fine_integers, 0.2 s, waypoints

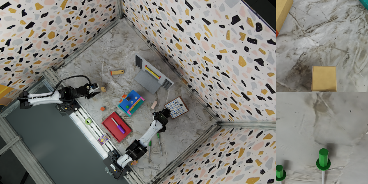R 359 -313 77, -21 -36 -91, 87 -50 -1, 35. L 223 205 102, 74 -25 -62, -31 -95 1, 45. Camera 289 -169 1508, 10 12 -99, 76 -65 0
35872,-31255,7688,24928,14427,-5507,3505,22263,20517,10217,26761,-4186,12877,4522

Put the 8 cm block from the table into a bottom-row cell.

35860,-31257,7685,24921,14436,-5521,3608,25033,19097,8413,26108,-4687,13376,4604
